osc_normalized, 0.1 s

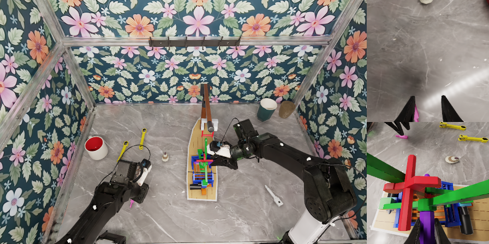R 311 -55 122, 0 76 -65, 100 1 2, 17. L 228 234 66, 42 -21 -88, -46 -89 0, 36. Camera -107 72 900, 63 -1 -78, -1 -100 0

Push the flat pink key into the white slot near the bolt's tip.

[0.000, 0.000, 0.000, 0.000, 0.000, 0.000, 0.94, -0.019, 0.029, -0.004, 0.005, 0.038, 0.066, 0.22]
